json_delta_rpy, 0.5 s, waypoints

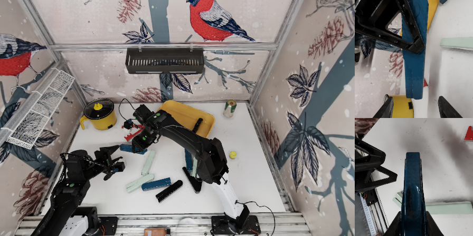R 281 131 165, -12 57 -81, 80 -43 -41, 26. L 265 213 160, 77 -53 -37, -49 -12 -86, 55. Camera -128 -54 869, 65 -1 -76, -1 -100 0

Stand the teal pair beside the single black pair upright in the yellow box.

{"right": {"position": {"x": 145.5, "y": -95.7, "z": 20.2}, "rotation": {"roll": -3.3, "pitch": -13.7, "yaw": -33.1}, "grip": 0.07}, "left": {"position": {"x": -11.0, "y": 5.8, "z": -1.8}, "rotation": {"roll": 0.1, "pitch": 1.0, "yaw": -0.5}, "grip": 0.66}}
